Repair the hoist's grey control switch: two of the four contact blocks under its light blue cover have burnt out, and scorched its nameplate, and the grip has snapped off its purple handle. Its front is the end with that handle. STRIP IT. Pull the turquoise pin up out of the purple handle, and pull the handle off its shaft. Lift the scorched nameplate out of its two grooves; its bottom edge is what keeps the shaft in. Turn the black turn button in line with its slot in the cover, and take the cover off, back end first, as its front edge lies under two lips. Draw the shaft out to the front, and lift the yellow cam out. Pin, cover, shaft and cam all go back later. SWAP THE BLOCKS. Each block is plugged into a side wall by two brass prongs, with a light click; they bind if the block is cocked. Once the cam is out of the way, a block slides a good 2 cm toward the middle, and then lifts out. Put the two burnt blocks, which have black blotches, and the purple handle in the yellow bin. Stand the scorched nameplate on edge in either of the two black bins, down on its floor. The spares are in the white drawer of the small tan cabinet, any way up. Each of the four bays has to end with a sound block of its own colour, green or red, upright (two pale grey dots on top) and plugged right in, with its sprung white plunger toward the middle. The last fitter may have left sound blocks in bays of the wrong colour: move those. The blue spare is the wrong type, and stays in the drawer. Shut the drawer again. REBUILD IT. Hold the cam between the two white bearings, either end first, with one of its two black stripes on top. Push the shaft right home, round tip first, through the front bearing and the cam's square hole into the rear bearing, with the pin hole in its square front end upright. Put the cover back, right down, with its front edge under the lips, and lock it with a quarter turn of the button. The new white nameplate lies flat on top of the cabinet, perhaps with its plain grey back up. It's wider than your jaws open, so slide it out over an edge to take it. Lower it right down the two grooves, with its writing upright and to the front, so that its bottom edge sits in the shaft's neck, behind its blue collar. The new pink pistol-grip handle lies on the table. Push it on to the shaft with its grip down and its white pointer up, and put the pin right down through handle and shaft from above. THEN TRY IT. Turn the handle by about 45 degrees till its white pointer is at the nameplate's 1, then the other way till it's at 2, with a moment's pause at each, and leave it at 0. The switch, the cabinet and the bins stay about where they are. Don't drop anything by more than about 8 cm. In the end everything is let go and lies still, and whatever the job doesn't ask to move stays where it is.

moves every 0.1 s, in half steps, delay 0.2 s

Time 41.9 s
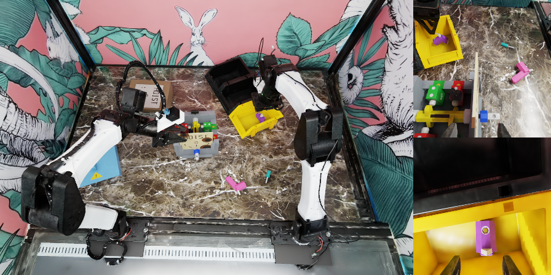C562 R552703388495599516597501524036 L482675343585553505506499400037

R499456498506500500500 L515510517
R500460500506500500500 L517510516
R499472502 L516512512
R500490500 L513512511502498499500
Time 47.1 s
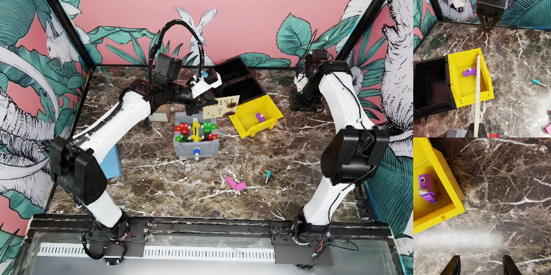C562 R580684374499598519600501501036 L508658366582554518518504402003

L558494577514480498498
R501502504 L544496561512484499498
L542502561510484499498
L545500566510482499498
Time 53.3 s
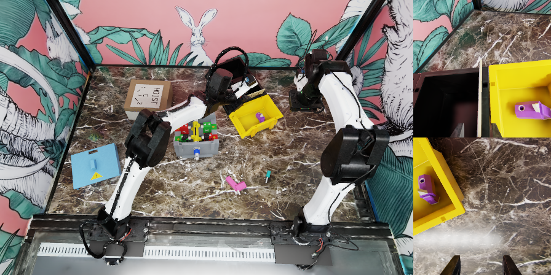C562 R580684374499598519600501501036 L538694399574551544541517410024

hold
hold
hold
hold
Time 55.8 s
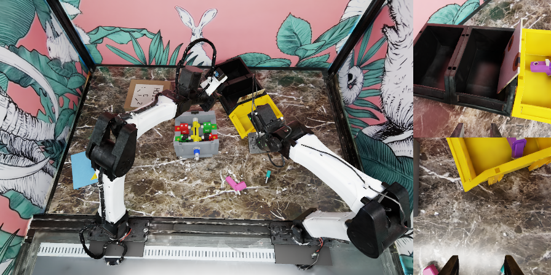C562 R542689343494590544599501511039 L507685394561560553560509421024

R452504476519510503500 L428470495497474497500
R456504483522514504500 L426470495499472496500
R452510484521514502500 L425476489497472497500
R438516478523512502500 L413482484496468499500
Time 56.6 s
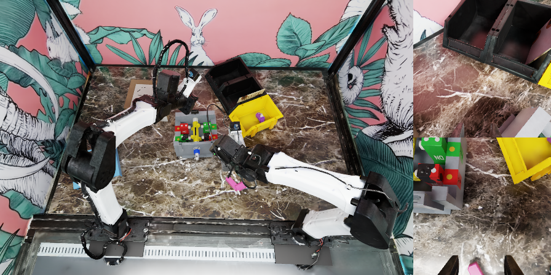C562 R521691333492582557599501512039 L484686391546565560577504437024

R441496495522508506500 L429486484498474499500
R438490507525510508500 L431488482498472499500
R435490512527512509500 L430494478498472499500
R420494509529510507500 L417502471496468499500
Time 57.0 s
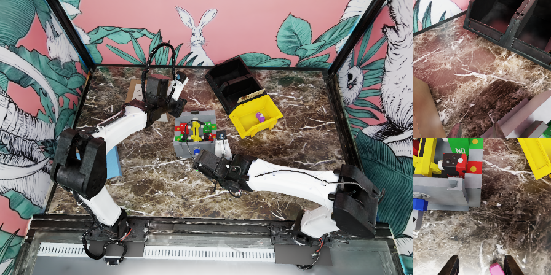C562 R510694329493578562599499512039 L472688387537568563585502447028

R437496505522508506500 L432494479498474499500
R445498519523508508506 L432494477498472499500
R447502535525508508506 L431498473498470499500
R434510541529506507500 L417508462494468500500
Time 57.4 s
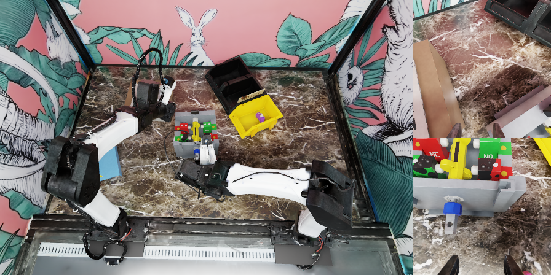C562 R499696329493573567599499512040 L463691383531571564590500457028

R451508532524506506500 L435500474496474501500
R472494520518504505500 L436502472496472501500
R489480513514504505500 L435506468496472501500
R495476512514504505500 L427514460494470502500
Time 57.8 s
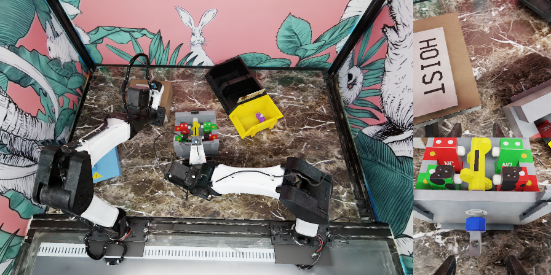C562 R491701333494568573600499510044 L453693378523573564595499468028

R498480509511504503500 L435508468496474501500
R502484506511502501500 L448508477498476501500
R501488504508502500500 L457510481498478501500
R501492502 L462510483498480501500
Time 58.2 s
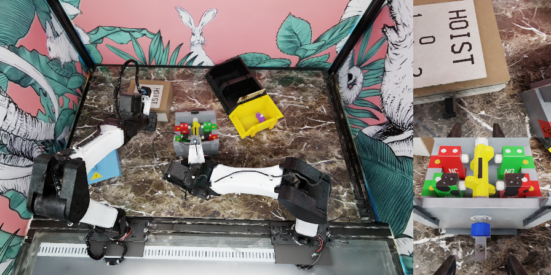C562 R490699334493566575600501509044 L444697373515576563598499479028

R502494501 L465506487501480502500
L468500490502482501500
L471496493504484501500
L474494495504486501500
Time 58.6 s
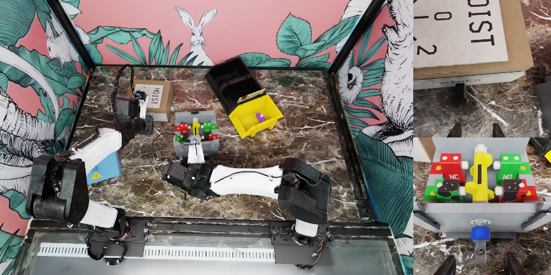C562 R490698334494563577600500508044 L439701370510578561599498486028

L474492497506486500500
L477492498506488500500
L477492498506488500500
L482488503507490502500
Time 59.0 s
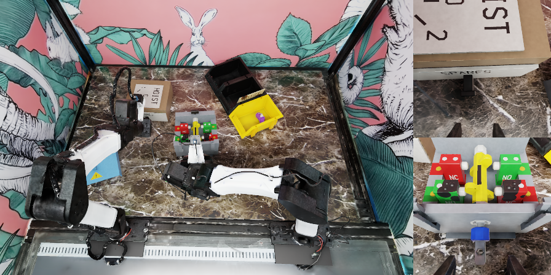C562 R490698334494563577600500508044 L436703368508580560599498490028

L486484504507492502500
L491482505509492502500
L491484505509492502500
L491484505509492502500
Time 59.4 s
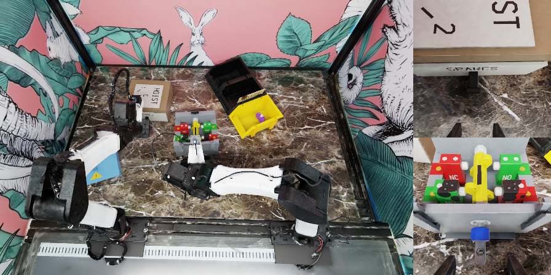C562 R490698334494563577600500508044 L435703368506580560600498492028

L492484502506494500500
L495484504506496500500
L497488503
L497496503
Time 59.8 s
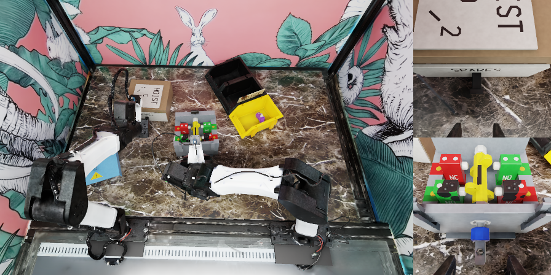C562 R490698334494563577600500508044 L435702368505579561600499494028

hold
hold
hold
hold
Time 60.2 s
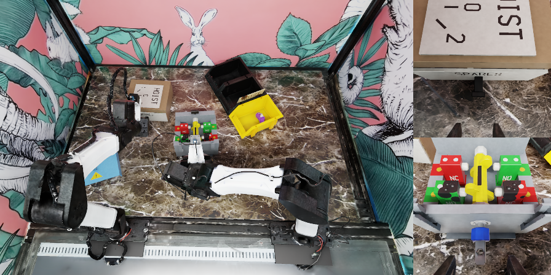C562 R490697334494563577600500508044 L434701368504578563600499494028

R497514511498498501500 L502516516
R492526525497496503500 L505528532502500499500
R491532529 L505540542
R494540531 L504540545
R493542527 L502530545
R492548523495498497500 L503522549
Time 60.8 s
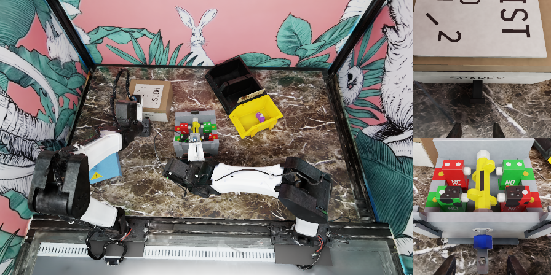C562 R490698337492563578600502509044 L435706371504578562600499495028

R495552518495498495500 L503516549506502500500
R498552517494498493500 L505514548
R499544511495498495500 L502510539
R500538506495498497500 L502508531502502499500
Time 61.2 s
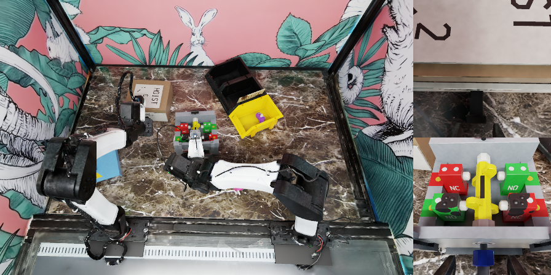C562 R489700341491562578600503509044 L435713375504579561600499495028

R499536502495500497500 L502502522
R500536500495500495500 L503498520
R500534500495500495500 L505496517
R500534500495500497500 L504498515
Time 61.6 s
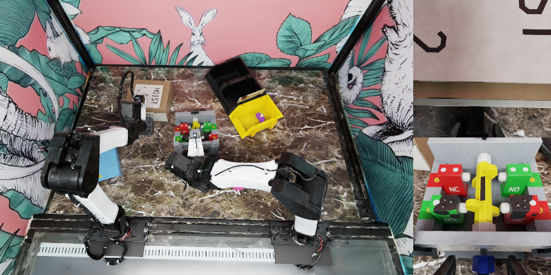C562 R489701342491562578600502509044 L435714377504579562600499495028

R500528500495500497460 L504498515
R501516502496500499460 L503500512
R501508502498500501477 L503502503
R498506501499500502480
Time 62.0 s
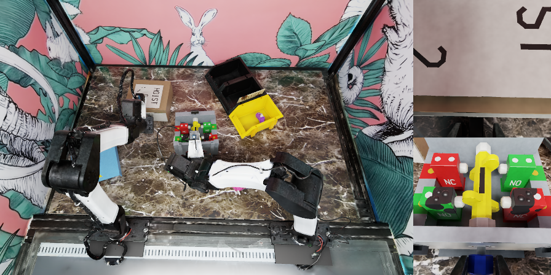C562 R489704342493563577600500510022 L435714379504578562600499495028

R498506499499500502480
R498506499498500501480
R498506499
R498506499
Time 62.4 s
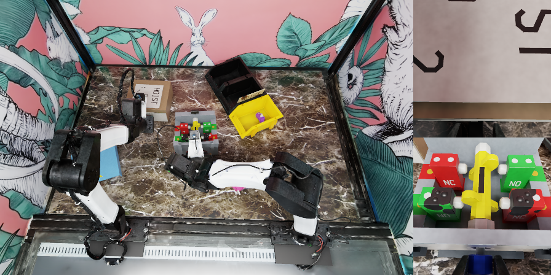C562 R489704342493563577600500509021 L435714379504578562600499495028

R498506499 L500502500500500500472
R498506499 L500502500500500500472
R498506499 L500502500500500500483
R498506499 L500502500500500500483
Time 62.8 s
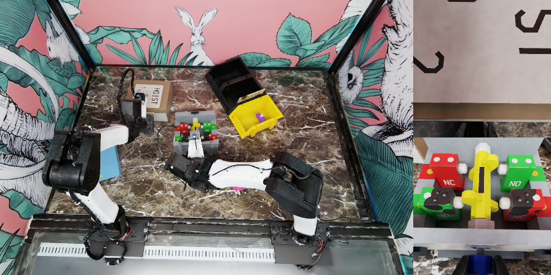C562 R489704342493563577600500509021 L435714379504578562600499495018

R498506499 L500502500500500500483
R498506499
R498506499
R498506499
R498506499
R498506499 L500502485
R498506499 L498502471
R498506499 L497502445
R498506499 L497504420
R498506499 L496504404
R498506499 L496504404
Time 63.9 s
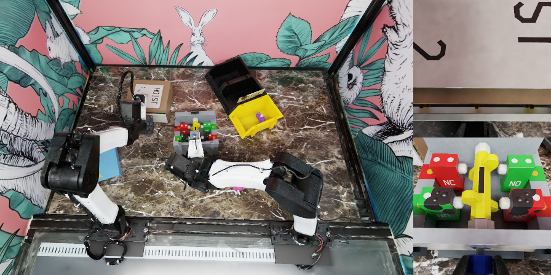C562 R489704342493563577600500509021 L435714376504577563600499494018

R498506499 L498504430
R498506499 L497504437
R498506499 L496504441
R498506499 L497504435
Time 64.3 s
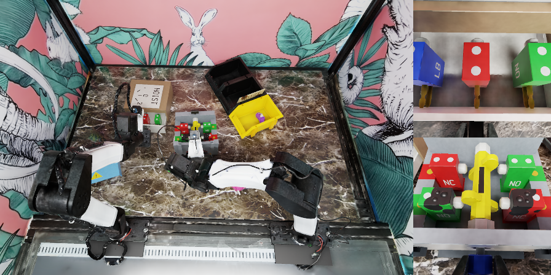C562 R489704342493563577600500509021 L434714365505577563600499494018

R498506499 L496504449
R498506499 L497504457
R498506499 L497504459
R498506499 L499504457
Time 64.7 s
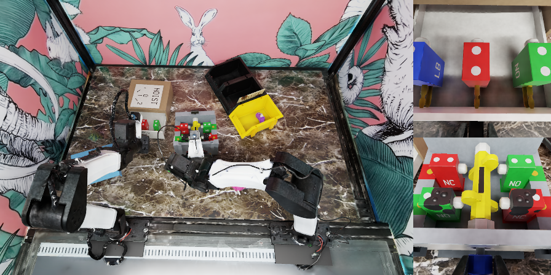C562 R489704342493563577600500509021 L433714358505577563600499493018

R498506499 L497504459
R498506499 L497504468
R498506499 L498502469
R498506499 L499504467
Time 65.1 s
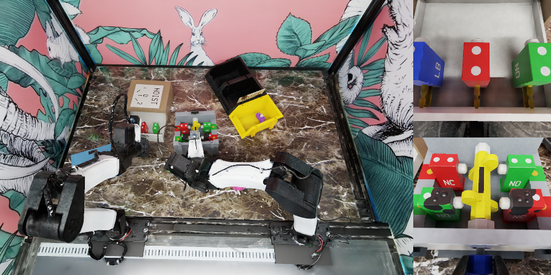C562 R489704342493563577600500509021 L433714354505577563600499493018

R498506499 L499504465
R498506499 L499502467
R498506499 L499502475
R498506499 L499502480
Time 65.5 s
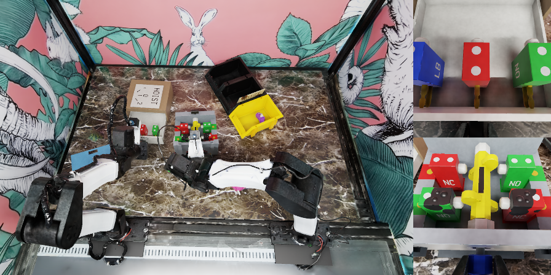C562 R489704342493563577600500509021 L433714352505577563600499493018

R498506499 L499504482
R498506499 L499502482
R498506499 L499502482
R498506499 L499502482
R498506499 L498502486
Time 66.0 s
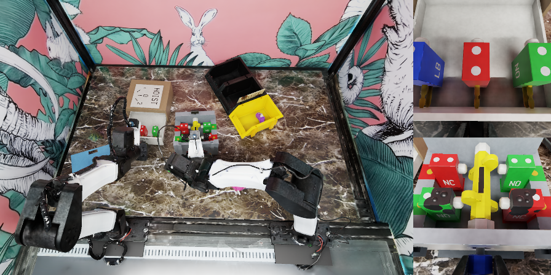C562 R489704342493563577600500509021 L433714351505577563600499494018

R498506499 L498502492
R498506499 L499504496
R498506499 L497504497
R498506499 L497504497
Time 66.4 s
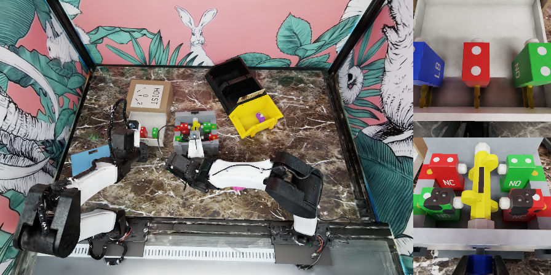C562 R489704342493563577600500509021 L433714350505577563600499494018

R498506499 L497502497
R498506499 L498502499
R498506499
R498506499
R498506499
R498506499
R498506499
R498506499 L500500500
R498506499
R498506499 L500498500500500500514
R498506499 L500498500500500500513
R498506499 L500498500500500500511
R498506499 L504494507
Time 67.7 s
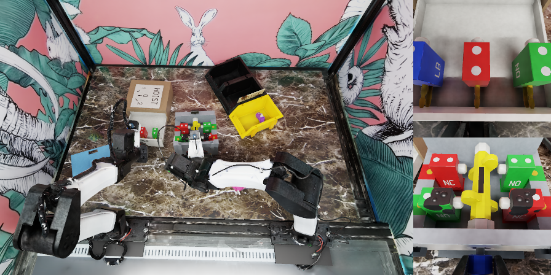C562 R489704342493563577600501509021 L433714348503579562600500495029

R498506499 L505490511506502498500
R498506499 L505490511506502498500
R498506499 L505490511506502498500
R498506499 L505490511506502498500
R498506499 L504456491506502498500
R498506499 L502424470
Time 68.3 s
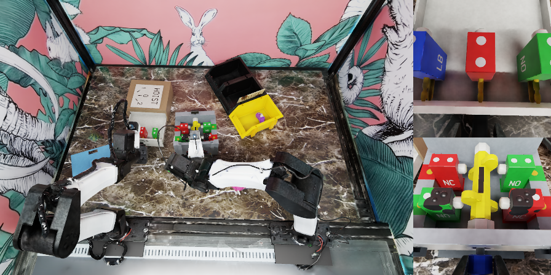C562 R489704342493563577600501509021 L433715348503579561600500495029

R498506499 L516392481492502492500
R498506499 L529386498472502489500
R498506499 L549410522453502488505
R498506499 L566440523439502488505
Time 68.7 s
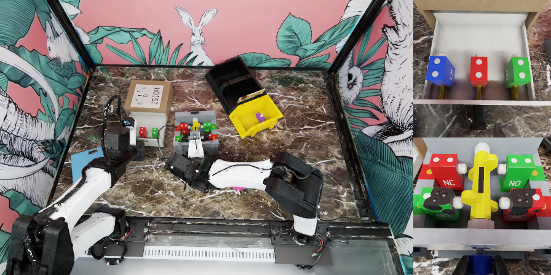C562 R489704342493563577600501509021 L434699349505574567600498495029

R498506499 L571478510436500493505
R498506499 L566486501443496495500
R498506499 L559490494449494497500
R498506499 L535500484460494498500
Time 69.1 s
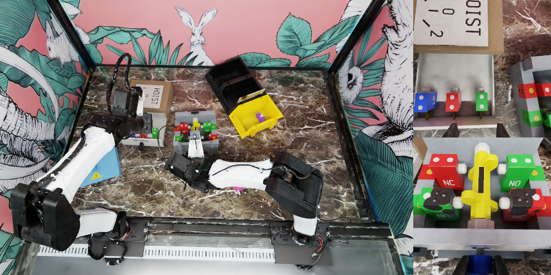C562 R489704342493563577600501509021 L445683360511585552599491493035

R498506499 L540504487461494500500
R498506499 L550504486461494500500
R498506499 L572498499459494501500
R498506499 L552504492466494503500
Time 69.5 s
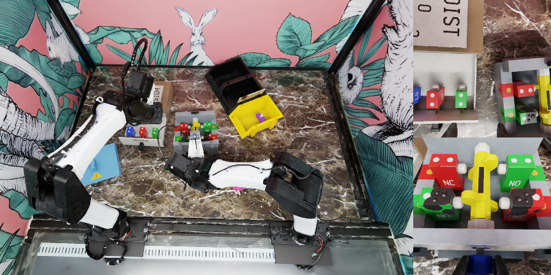C562 R489704342493563577600501509021 L454680363512591539599488497036

R498506499 L549516481464494506500
R498506499 L552524471461492509500
R498506499 L569524479461492509500
R498506499 L551526476467494507500
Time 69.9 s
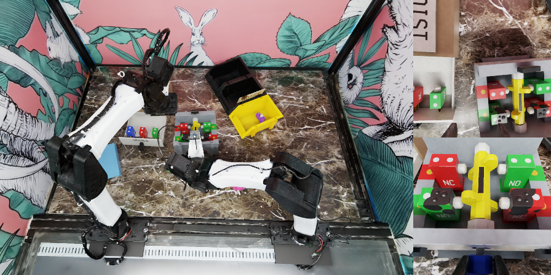C562 R489704342493563577600501509021 L465677366512595529599487499036

R498506499 L542538466463492510506
R498506499 L536542457464492512506
R498506499 L542542464466492513500
R498506499 L541546460466494513500
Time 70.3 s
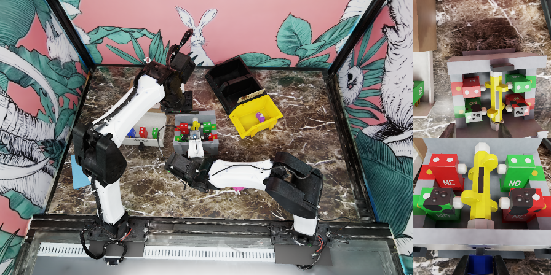C562 R489704342493563577600501509021 L478679367511598519599489502041

R498506499 L519536462472494512500
R498506499 L503534466476494511500
R498506499 L497534466478494510500
R498506499 L498536469478494510500
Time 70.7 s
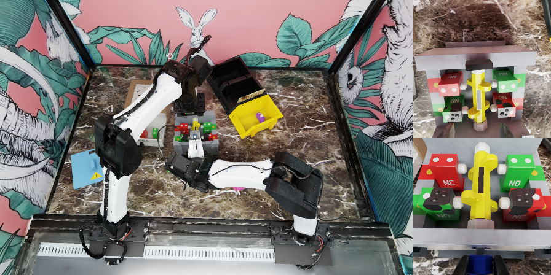C562 R489704342493563577600501509021 L485683365508599511600491503041

R498506499 L499538473478496510500
R498506499 L500536471478498510500
R498506499 L500534471480498510500
R498506499 L500530471482498509500
